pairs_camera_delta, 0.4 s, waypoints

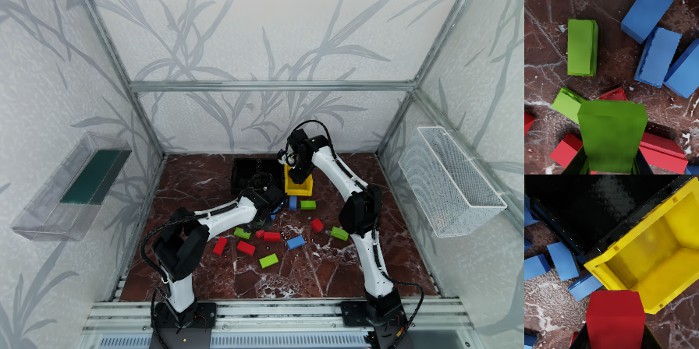R 148 16 949, -6 44 90, 65 -66 37, 31. L -26 195 883, -8 41 91, 97 -18 16, 31. Camera 884, 0 -64 -77

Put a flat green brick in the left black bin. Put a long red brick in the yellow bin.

R: position x=+18 y=-48 z=+94 rotation rx=+15.2 ry=-9.8 rz=-21.6 grip=-31 | L: position x=-28 y=-116 z=+83 rotation rx=+3.7 ry=+8.8 rz=+9.6 grip=-31
